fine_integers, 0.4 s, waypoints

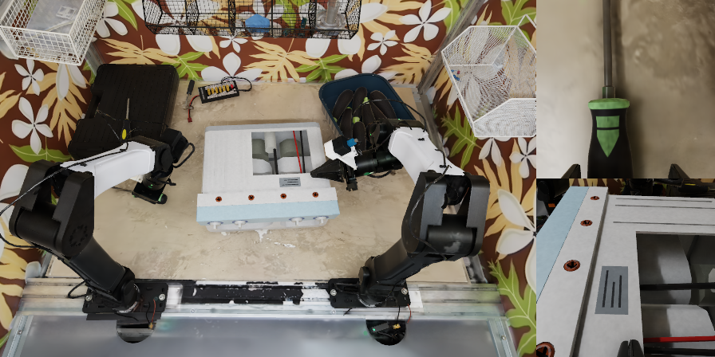R 252 -170 180, -3 93 -37, 100 3 0, 0. L 286 284 42, 13 45 -88, 96 -29 -1, 53. Camera -113 -36 834, 48 -2 -88, -2 -100 1
25161,-17047,17997,-14495,-15017,-9905,0,28644,28419,4189,-22443,-16654,-5511,5324

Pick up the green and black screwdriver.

24889,-17537,16154,-14866,-15618,-9319,0,28578,29865,7298,-27763,-8462,-3020,5624
